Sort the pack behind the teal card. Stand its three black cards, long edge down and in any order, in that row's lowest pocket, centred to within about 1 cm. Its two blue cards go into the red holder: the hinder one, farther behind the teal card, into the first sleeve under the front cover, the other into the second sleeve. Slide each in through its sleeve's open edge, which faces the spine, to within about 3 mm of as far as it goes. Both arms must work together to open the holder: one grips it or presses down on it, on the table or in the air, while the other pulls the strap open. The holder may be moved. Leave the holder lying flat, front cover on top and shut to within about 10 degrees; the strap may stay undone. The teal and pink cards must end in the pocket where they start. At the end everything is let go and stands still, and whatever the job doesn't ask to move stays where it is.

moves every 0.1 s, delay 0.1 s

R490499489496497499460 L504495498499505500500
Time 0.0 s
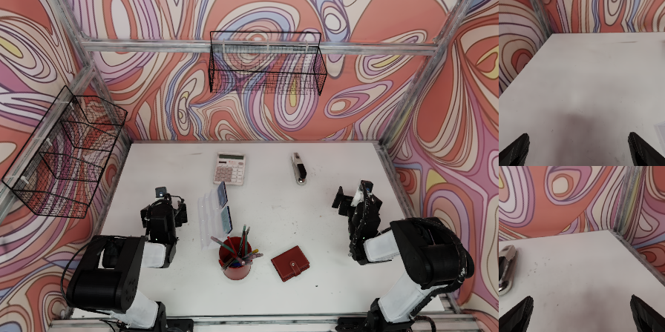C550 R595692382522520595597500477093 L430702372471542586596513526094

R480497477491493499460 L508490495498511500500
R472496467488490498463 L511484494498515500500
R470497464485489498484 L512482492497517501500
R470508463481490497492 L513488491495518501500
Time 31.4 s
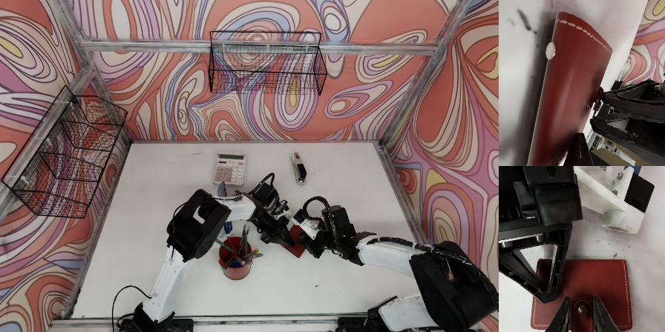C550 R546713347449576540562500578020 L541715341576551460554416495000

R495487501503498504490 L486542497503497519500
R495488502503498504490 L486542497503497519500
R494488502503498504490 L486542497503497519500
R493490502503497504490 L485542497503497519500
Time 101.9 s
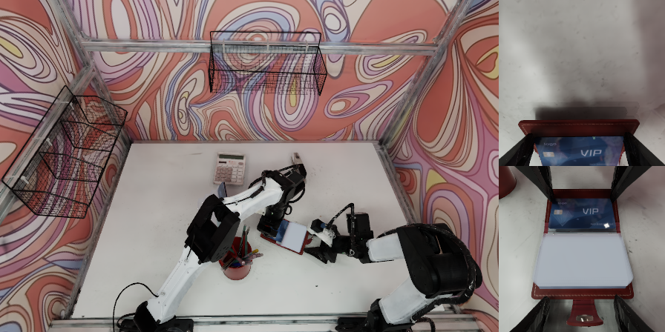C550 R553719346427560532541500591061 L523716359496600501541501591085

L500499499
hold
L500501499
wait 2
L500502499
L500502499
L500502499
L500502499
L500502499
hold
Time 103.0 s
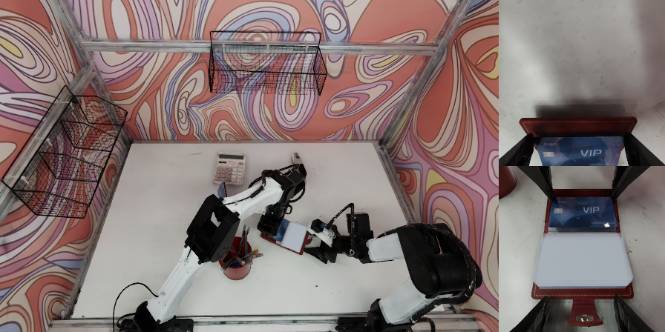C550 R553719346427560532541500591061 L523716359496600501541501591085

hold
hold
hold
hold
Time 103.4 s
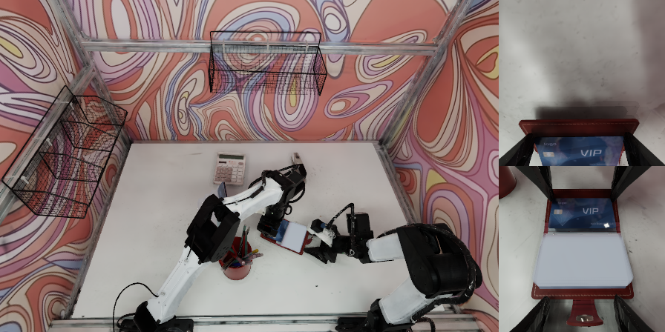C550 R553719346427560532541500591060 L523717359496600501541501591085

R497500500
R495499501500499501500
R492499502
R491499504
R489499505
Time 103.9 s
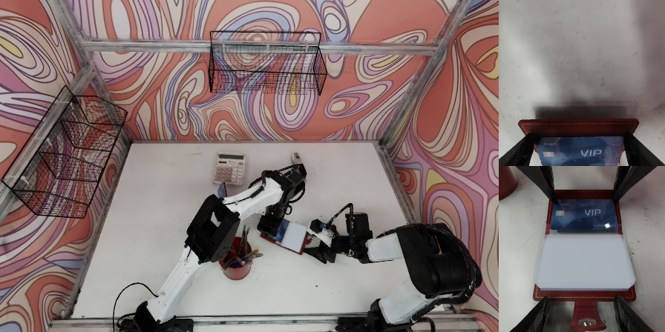C550 R552719345427560532540500592060 L523717359496600501541501591085

R489500506
R491500506
R491500507
R491500507
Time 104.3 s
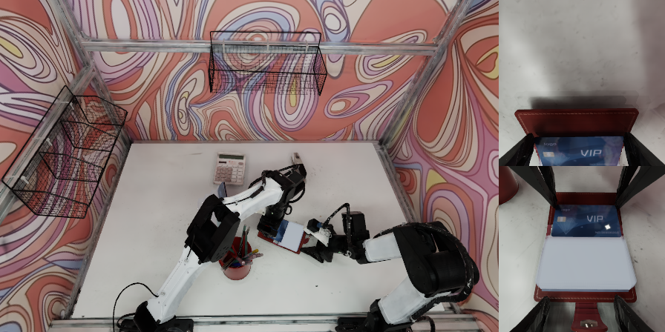C550 R550718346426559532539500592060 L523717359496600501541501591085

R492500507
R494501506
R496501505
R497501504
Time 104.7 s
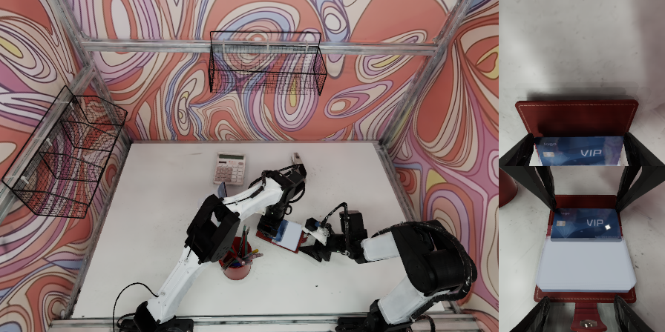C550 R549718347426559532540500592060 L523717359496600501541501591085

R497501504
R497501504
R497501504
R497501504
R497501504
R497501504 L505499498
R497501504 L510499495
R497501504 L514500494
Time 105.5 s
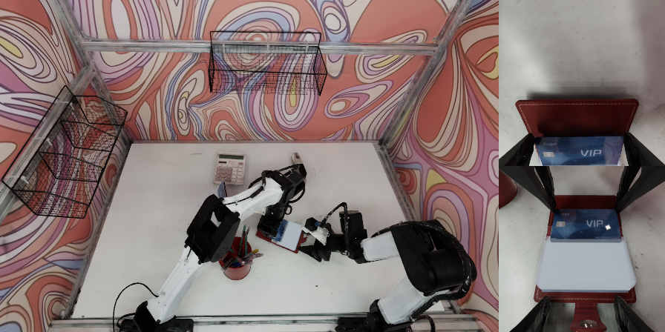C550 R548718347426559532540500592060 L523717359496600501541501591085

R498501503 L517500493
R498501503 L518502492499500498500
R498501503 L517504493
R498501503 L518504493498500496500
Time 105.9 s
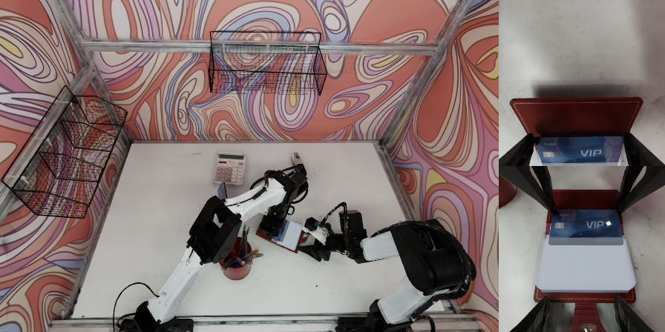C550 R548718347426559532540500592060 L524716358494600502541501591085

R498501503 L518504494499500496500
R498501503 L518504494499499496500
R498501503 L520505493499499496500
R498501503 L521505493498500496500
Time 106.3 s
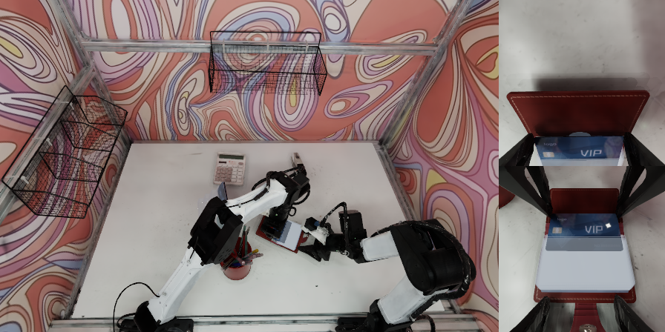C550 R548718347426559532540501592060 L526716357495600501540501591085

R498501503 L518504495498500496500
R498501503 L514504496499500497500
R498501502 L511503497499500497500
R498501502 L510503497
